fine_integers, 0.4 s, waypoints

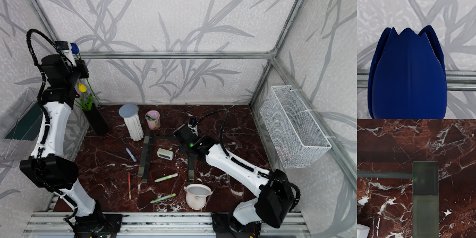R 309 -109 193, 66 1 -76, -4 -100 -4, 61. L 538 376 485, 99 12 -6, 11 -99 -3, 1. Camera -119 -54 885, 64 0 -77, 0 -100 0
30893,-10937,19274,-29197,749,-10903,6103,53825,37608,48537,-22167,-945,-20806,130

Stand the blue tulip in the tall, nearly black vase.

30594,-11754,18519,-29613,641,-10802,6166,53639,38044,48493,-22111,-984,-20570,0
